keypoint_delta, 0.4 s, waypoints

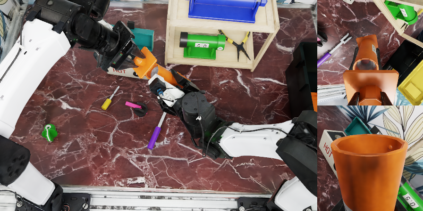R 31 683 383, -41 23 88, 68 -57 46, 46. L -48 568 375, 60 80 11, 64 -55 53, 26. Camera 822, 1 91 41, 100 -1 0

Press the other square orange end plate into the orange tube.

R496497504531472521469524479 L503515504480517485516487507
